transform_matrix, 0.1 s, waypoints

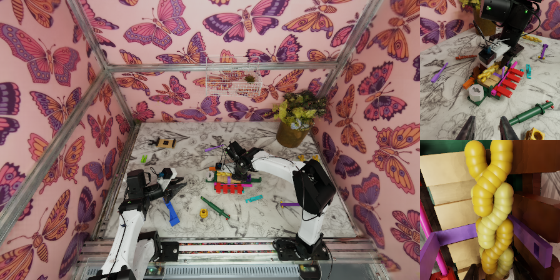R 327 -65 58, 25 7 -97, 96 -17 24, 31. L 225 186 184, 48 -84 -27, -87 -50 0, 28. Camera -120 61 885, 63 1 -78, -1 -100 -2
right matrix: 0.143 0.958 0.249 0.327 0.984 -0.165 0.072 -0.065 0.110 0.235 -0.966 0.058; gripper: 0.031
left matrix: 0.138 -0.868 0.476 0.225 -0.236 -0.496 -0.836 0.186 0.962 0.003 -0.273 0.184; gripper: 0.028

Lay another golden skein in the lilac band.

right matrix: 0.142 0.957 0.252 0.322 0.983 -0.166 0.074 -0.065 0.113 0.237 -0.965 0.073
left matrix: 0.137 -0.869 0.476 0.225 -0.240 -0.495 -0.835 0.186 0.961 0.000 -0.276 0.184; gripper: 0.027
